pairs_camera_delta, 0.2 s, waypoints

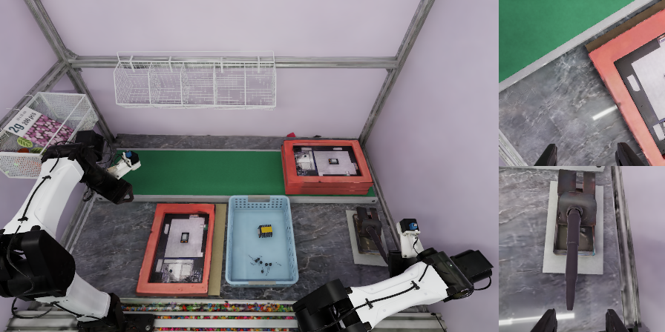R 403 249 712, 12 5 99, 99 -3 -12, 35. L -387 88 809, 12 45 88, 86 39 -32, 47. Camera 873, 1 -63 -78

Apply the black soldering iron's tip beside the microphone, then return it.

R: position x=-6 y=+12 z=+9 rotation rx=+1.3 ry=-1.6 rz=-0.1 grip=+1 | L: position x=+0 y=+0 z=+0 grip=+1
